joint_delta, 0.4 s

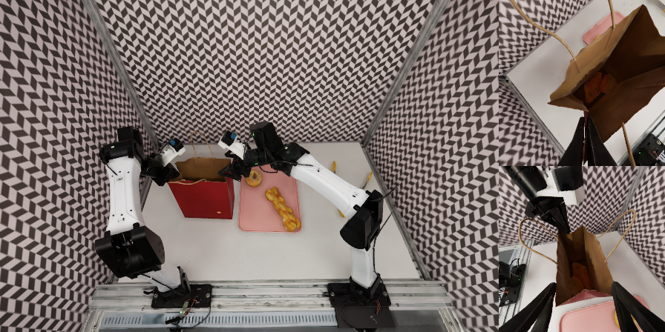R joints 45 114 117 -35 -29 -16, 343 148 308, 18 86 -47, 98 -22 -2, 78. L joints 18 89 99 -80 29 57, 333 324 270, 42 -37 -83, -69 -72 -2, 2. Camera -131 62 879, 63 1 -78, -1 -100 -1

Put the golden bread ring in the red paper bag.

R465421396484538515516 L500502502492496501498
